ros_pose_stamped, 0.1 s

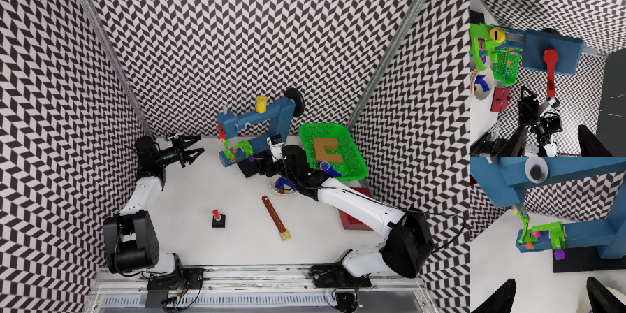R 376 -41 256, 77 46 -44, 45 -88 -14, 80. L 387 208 329, 45 -89 0, 15 8 99, 51. Camera -120 72 884, 63 1 -78, -1 -100 -2
right_pose: {position: {x: 0.3761, y: -0.0408, z: 0.2563}, orientation: {x: -0.832, y: -0.162, z: -0.499, w: 0.181}}
right_gripper: {position: 0.0798}
left_pose: {position: {x: 0.3871, y: 0.2085, z: 0.3287}, orientation: {x: 0.671, y: 0.222, z: 0.107, w: 0.700}}
left_gripper: {position: 0.0506}

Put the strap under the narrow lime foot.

right_pose: {position: {x: 0.3544, y: -0.0435, z: 0.2270}, orientation: {x: -0.857, y: -0.160, z: -0.460, w: 0.168}}
right_gripper: {position: 0.0515}
left_pose: {position: {x: 0.3870, y: 0.2086, z: 0.3288}, orientation: {x: 0.670, y: 0.221, z: 0.108, w: 0.700}}
left_gripper: {position: 0.0496}
